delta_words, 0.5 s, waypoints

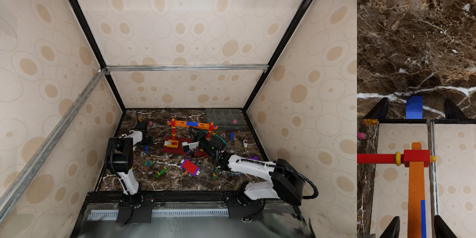R 76 622 436, -60 -1 80, 1 -100 -1, 40. L -240 872 489, -3 96 28, 99 -1 15, 65. Camera 897, 0 76 65, 100 0 0

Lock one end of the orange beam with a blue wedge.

R tipaway 0 open 1 L left 1 down 8 near 7 tipnear 1 open 1
